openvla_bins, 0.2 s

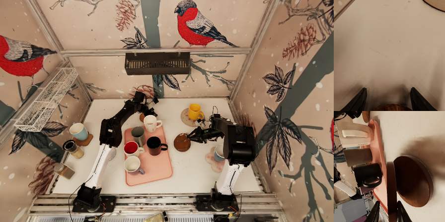R 138 165 906, -84 30 46, 54 59 60, 24. L -95 13 1121, 60 24 76, 44 69 -57, 60. Camera 877, -1 -65 -76

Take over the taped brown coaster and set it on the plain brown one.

131 129 129 128 128 127 119 118 132 128 127 125 131 164
